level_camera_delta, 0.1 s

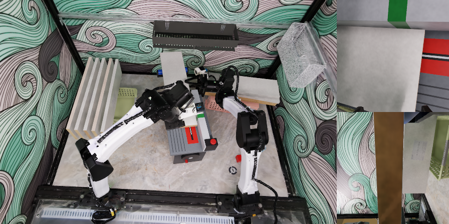R 103 759 606, -100 0 4, 0 100 -1, 48. L 53 700 392, 31 89 34, 22 28 -93, 50. Camera 1000, 2 86 51, 100 -2 0

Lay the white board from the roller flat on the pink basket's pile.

R501498501500501500499 L505494496497499498499
